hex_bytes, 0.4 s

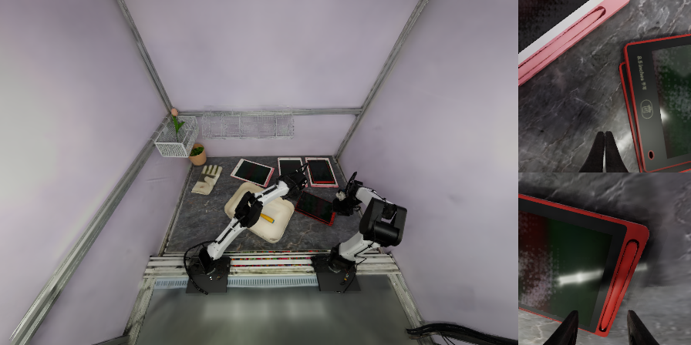R 443 837 374, -18 98 5, 94 19 -28, 45. L 219 839 483, 32 91 25, 78 -10 -62, 0. Camera 879, 0 78 63, 100 0 0

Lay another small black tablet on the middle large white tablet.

7FC8018067FE8077F78158117FA82E8027F67FFFFF
